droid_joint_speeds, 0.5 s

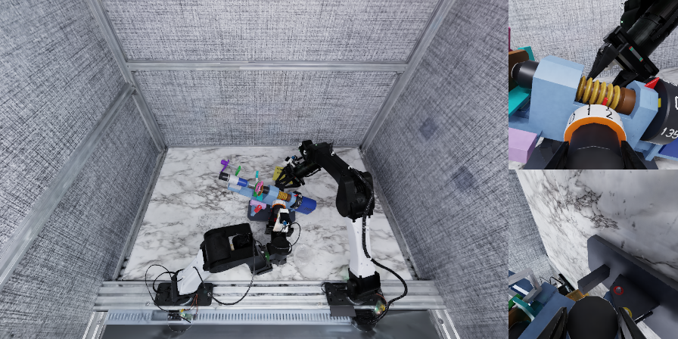R joints 14 134 116 -71 -52 13, 409 -63 113, -18 76 -63, -6 -64 -76, 41. L joints -72 124 46 79 -68 7, 271 -43 120, 100 -8 3, -8 -99 -10, 43. Camera -132 55 878, 63 0 -78, 0 -100 0

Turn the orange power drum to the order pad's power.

[0.01, -0.02, -0.03, 0.01, 0.01, 0.00, 0.71, 0.00, 0.00, 0.00, 0.00, 0.00, 0.00, 0.71]
